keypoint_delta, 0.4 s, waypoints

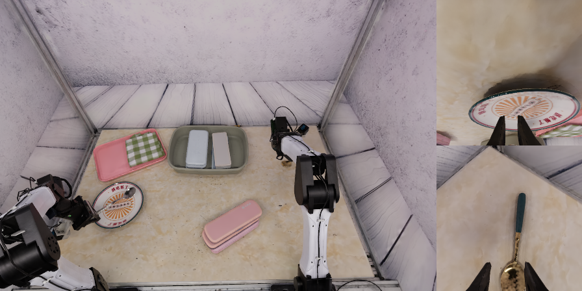R 308 814 659, 49 75 44, 63 4 -78, 34. L -452 828 369, 27 94 21, -65 1 76, 12. Camera 890, -1 76 65, 100 1 0

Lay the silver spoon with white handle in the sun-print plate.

R508507499512502492511496480 L500500500508500491492500508
